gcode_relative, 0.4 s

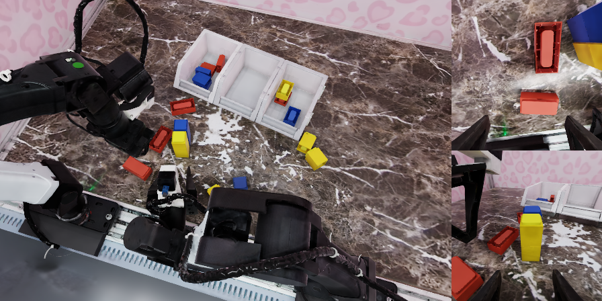R 130 102 52, 95 29 -15, 29 -96 0, 54. L 158 220 86, 8 -1 -100, -22 -98 -1, 79. Camera -93 -75 714, 42 11 -90, 27 -96 1

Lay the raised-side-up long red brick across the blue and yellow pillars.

T1 G91 G1 X0.1 Y-0.1 Z0.4 A0.1 B-0.2 C-0.4 S54.6
T2 G91 G1 X-10.2 Y-5.4 Z-10.4 A0.1 B0.9 C-1.2 S79.5
